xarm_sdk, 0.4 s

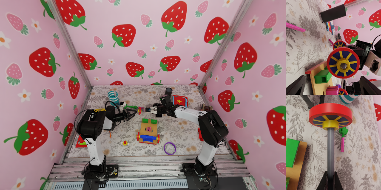R 383 -17 97, 39 63 -67, 86 0 50, 10. L 362 113 94, 34 -93 -14, -24 -23 94, 84. Camera -132 66 863, 67 -2 -74, -2 -100 1
right.set_servo_cartesian([383.2, -17.2, 97.3, 143.1, -33.0, 112.0])
right.set_gripper_position(86)
left.set_servo_cartesian([361.8, 113.4, 93.5, 98.3, -17.3, 17.3])
left.set_gripper_position(740)

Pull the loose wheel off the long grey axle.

right.set_servo_cartesian([383.5, -16.8, 97.3, 142.9, -32.8, 112.0])
right.set_gripper_position(0)
left.set_servo_cartesian([360.0, 113.5, 109.4, 94.9, -18.7, 16.4])
left.set_gripper_position(746)
